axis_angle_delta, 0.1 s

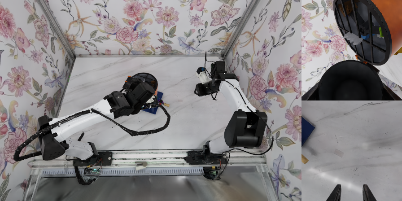R 333 -275 144, 35 25 -90, 30 -94 -14, 30. L 281 71 271, 86 2 -50, -46 45 -76, 79. Camera -159 4 903, 50 -1 -87, -1 -100 0

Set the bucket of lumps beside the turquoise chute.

right position: -0.2 5.2 -3.8; rotation: 0.48 -0.26 0.84 24.0; gripper: 3.0
left position: -4.1 0.6 -2.2; rotation: -0.89 -0.07 0.46 24.1; gripper: 3.7
